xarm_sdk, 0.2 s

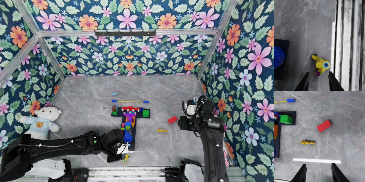R 217 -305 178, 45 19 -87, 0 -98 -22, 44. L 89 21 66, -3 -45 -89, -100 -4 5, 34. Camera -119 -67 883, 62 1 -78, 0 -100 -1
right.set_servo_cartesian([217.1, -305.2, 178.2, -166.2, -25.8, -6.4])
right.set_gripper_position(398)
left.set_servo_cartesian([88.7, 21.2, 65.7, 176.7, -26.9, -86.2])
left.set_gripper_position(308)

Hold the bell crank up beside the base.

right.set_servo_cartesian([217.0, -305.2, 178.2, -166.2, -25.7, -6.4])
right.set_gripper_position(403)
left.set_servo_cartesian([88.3, 10.9, 54.5, 176.5, -27.5, -86.1])
left.set_gripper_position(298)
